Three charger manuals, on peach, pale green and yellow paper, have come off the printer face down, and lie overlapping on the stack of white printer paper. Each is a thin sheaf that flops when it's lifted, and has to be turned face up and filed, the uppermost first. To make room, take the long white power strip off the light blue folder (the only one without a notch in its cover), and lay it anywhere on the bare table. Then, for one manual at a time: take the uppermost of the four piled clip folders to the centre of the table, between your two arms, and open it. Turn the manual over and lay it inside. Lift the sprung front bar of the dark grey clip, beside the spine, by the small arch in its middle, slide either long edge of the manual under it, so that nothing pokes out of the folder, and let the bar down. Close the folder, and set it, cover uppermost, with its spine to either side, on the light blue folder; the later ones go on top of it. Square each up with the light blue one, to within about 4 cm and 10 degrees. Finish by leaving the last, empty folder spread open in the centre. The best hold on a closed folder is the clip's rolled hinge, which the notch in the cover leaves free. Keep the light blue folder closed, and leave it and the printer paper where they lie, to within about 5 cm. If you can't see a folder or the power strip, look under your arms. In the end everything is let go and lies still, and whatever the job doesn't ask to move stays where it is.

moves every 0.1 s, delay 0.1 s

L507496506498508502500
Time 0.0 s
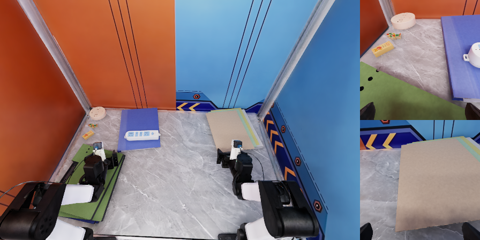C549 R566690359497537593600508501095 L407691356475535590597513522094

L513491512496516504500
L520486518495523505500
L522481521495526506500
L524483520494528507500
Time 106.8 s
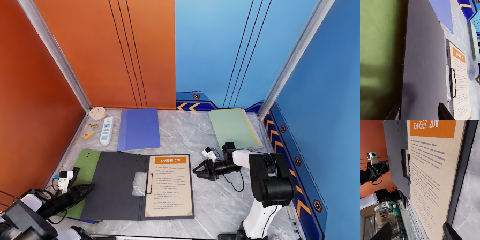C549 R523693329408539493539592502055 L406691314553550568567426503038

L514464503499500496513
L519459502498500496508
R489482503500502501500 L525450503498499496505
R477463505500504501500 L531444504497499495505
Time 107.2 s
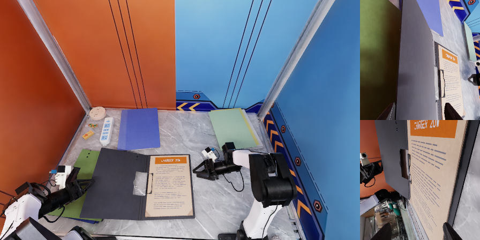C549 R523692329408539493539592500055 L411679315553550568568427501053

R467446507501506502500 L539443504497498495500
R460438505502506503500 L542446505496497494500
R458444504499508502500 L545454505494495494500
R457453505496510501500 L544459509493493495500
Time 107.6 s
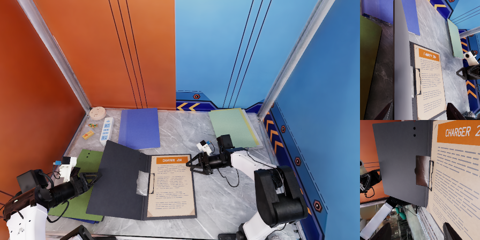C549 R511675331407536497536593502055 L429661313559548565567426494056

R460462505496510501500 L536466514495490497500
R463465507498511501500 L528470520497486499500
R466466509500511501500 L523472524500484500500
R465464509503510501500 L524472526503483500500
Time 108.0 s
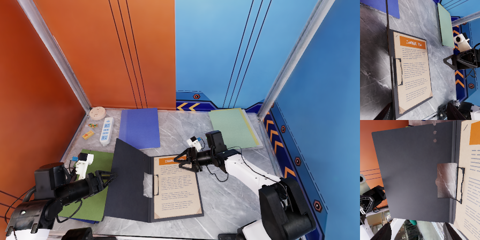C549 R499667330407537499537592493055 L445655310563553557565424498056

R463461509505510502500 L525471528506483500500
R462459508506510503500 L527471529508483499500
R461461506506510503500 L529473531508483498500
R460462506506510503500 L532475531509484497500
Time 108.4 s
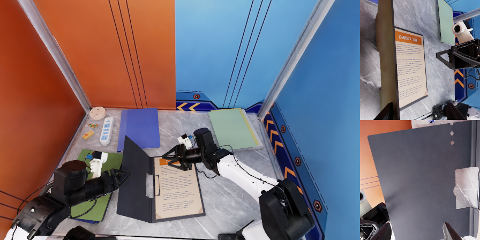C549 R486660330408539504538592490055 L458654310561556556567426501056

R459463507506511503500 L534475531510485496500
R472473509506509503500 L536476530511486495500
R485484511504508503500 L539476528511486494500
R496493511503506502500 L541477527511487493500
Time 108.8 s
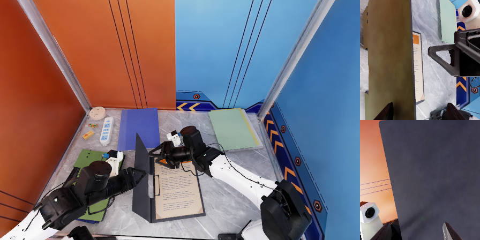C549 R476653329408538509537593491055 L470656312557559557570429503056

R498494509503505502500 L528474525511488492500
R498492508504503502500 L514471523511489491500
R498492507505503502500 L504469520511490491500
R511499507504500502500 L489467516510491492500
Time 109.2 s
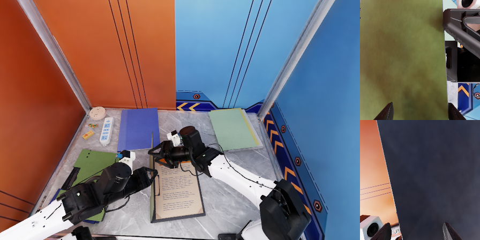C549 R476653330408538512537592490055 L477657314555559560570429505056

R524508506504497502500 L476469514509493493500
R536517504502495501500 L464470512508493494500
R540525499502493501500 L467482508507496500496
R537524492502490502500 L474496505504499505500
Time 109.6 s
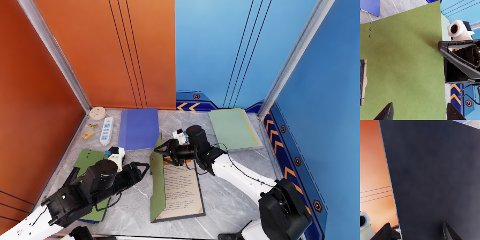C549 R485659335409538514537592489055 L467650316553552567566425506055

R533521488503488503500 L480505505502501508500
R530522488504487503500 L485514508502500512492
R528526488503487503500 L490517508503500514495
R526532488502487502500 L493520510503500516495
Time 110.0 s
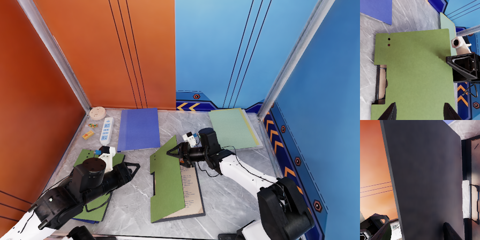C549 R496665336407537509536593494055 L461653316550557565572431505046

R524541487500487501500 L493522512503499517491
R522544486499487501500 L492522515504497518495
R520544485499487502500 L492521515505497519495
R517543484499488503500 L493522515505497520490
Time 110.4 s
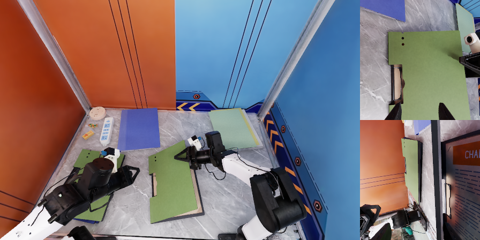C549 R503679337408538503538592497055 L460662317541566563583444505039

R514543484499489503500 L493523516506497520495
R511538484499490504500 L492522516506496519495
R508536485499492504500 L494528515506496520490
R506536485499494504500 L496529516507497521495
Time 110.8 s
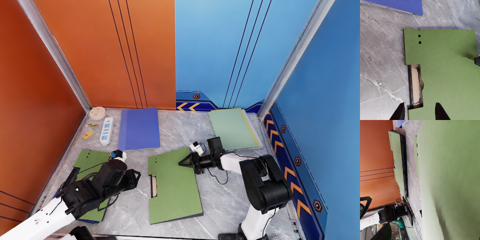C549 R507693336408539497539592499055 L458673318528575560592462505027

R503525486499495504500 L498521516507497517495
R502513488500496505500 L499522516507496516500
R502501491500496505500 L502522516508496516500
R502498491500497505500 L504522514508497515500
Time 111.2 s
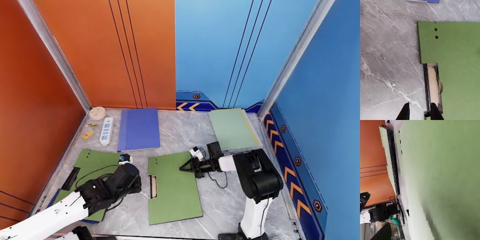C549 R507700335408539496539592501055 L458684318514580558598480503022

R509496491498497504500 L504527512507497515500
R515494491497497504500 L506527513507496514500
R519492491496497503500 L508528513507496514500
R522488492496497504500 L505517513508496510500
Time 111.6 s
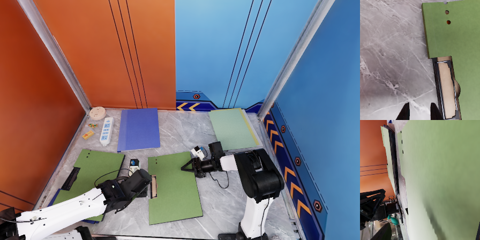C549 R511699336408539496539592502055 L459696317501584554600498500022

R523485491497497504500 L503502514510495504500
R521477489496497504500 L502491515511495500500
R517472487496497504500 L502491514510495500500
R512467486496496505500 L501492512509496500500
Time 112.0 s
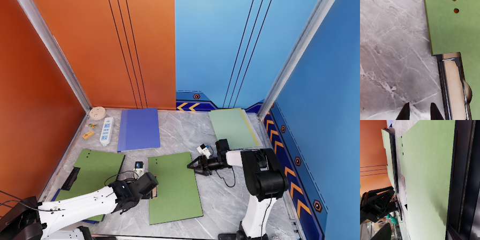C549 R518697337408540497540592502055 L460699317498584555600502501022

R506470486497497505500 L502492512509496500500
R505471487497497506500 L501493511508497500500
R504473487497498506500 L500495508506497501500
R505473489496499506500 L499497505504498501500
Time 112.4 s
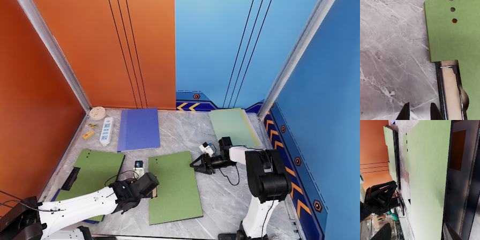C549 R520693336409540494540592503055 L460697320497580560600501504022

R504473490497499506500 L499499502
R504474491497499506500
R503475492498499505500
R503475492498500505500
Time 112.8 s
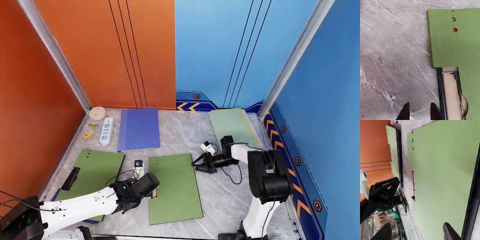C549 R522690336408540494540592503055 L460697321496579562600501505022

R503476491498500505500
R502478491498500505500
R501481492498500505500
R499483492497500505500
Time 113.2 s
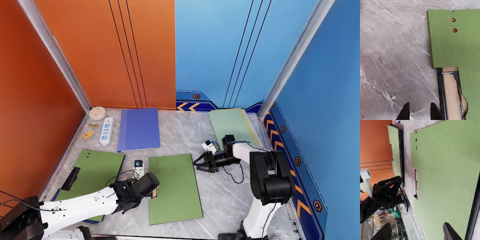C549 R523688336408540494540592503055 L460697321496579562600501505022

R499484493498500505500
R499484493498500505500
R499484493498500505500
R499486494498500505500
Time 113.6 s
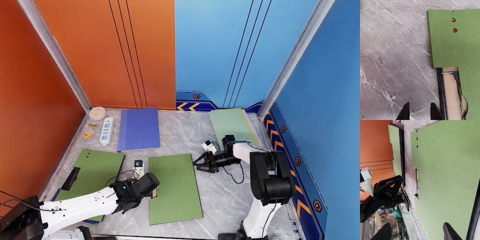C549 R523686335408539493538592502055 L460697321496579562600501505022

R500490496498500504500
R500495498
hold
hold
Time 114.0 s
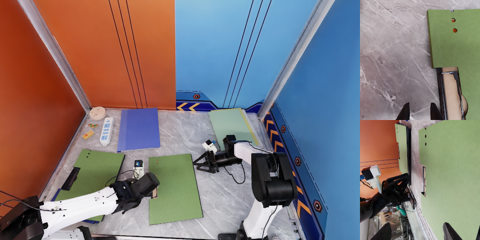C549 R523683334407535493535594501055 L460697321496579562600501505022

hold
R500502500
R500502500
R500502500
R500502500
R500502500
R500502500
R500502500
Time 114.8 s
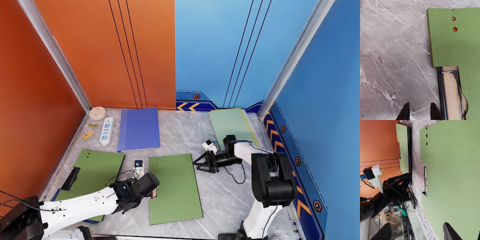C549 R523683334406535493535594501055 L460697320496579561600501505022

R500502500
R500502500
R500502500
R500502500
R500502499
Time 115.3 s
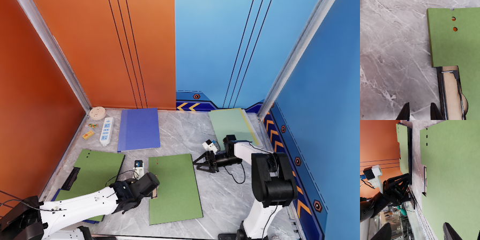C549 R523683334406535493535594502055 L460697320496579561600501505022

R500502499
R509502501 L510503499500498500500
R518502502 L519505497500495500500
R526502503 L526507497500493500500
R528502502 L525504500502491499500
R519502496 L513500502503491499500
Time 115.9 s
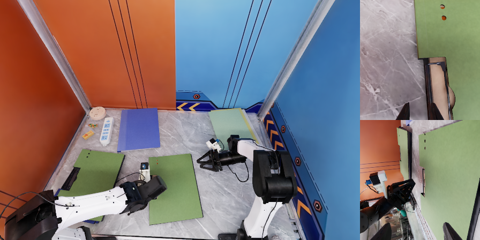C549 R529683337406534496534594502055 L468700318495581559600502506022

R509502493498497499500 L504501503503492500500
R502502491498497499500 L499503504503494501500
R501503494498497498500 L498507504503496501500
R501503495498498498500 L499509505503497501500
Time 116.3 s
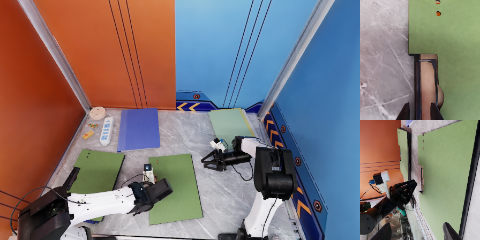C549 R532683336406534495534594502055 L470702317492581558599502511022

R501503496498498498500 L499509505504497500500
R500503497 L498510504504498501500
R500502498 L497510503503498501500
L496509504503498501500
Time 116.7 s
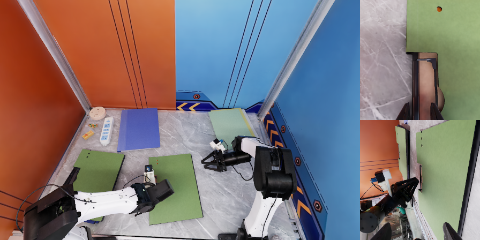C549 R532683335407535494535594501055 L471705317492581559599501511022

L496510504503498501500
L496511503503498501500
L495508503503498501500
L496505504503498501500
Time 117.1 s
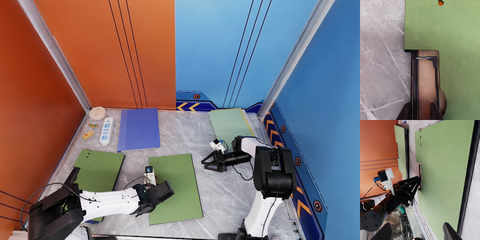C549 R532683335407536493536593501055 L471707318492580559599501512022

L496502504503499501500
L496502503502499502500
L495502503502499502500
L495502503502499502500
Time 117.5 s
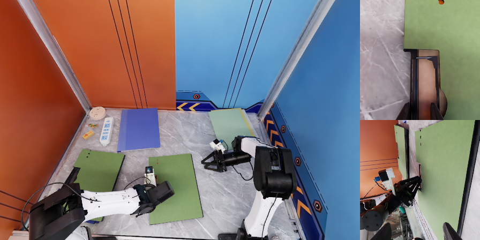C549 R532683335407536493536593501055 L471708318493580559599500512022

L495502502
L496502501
L497502500
L497502499
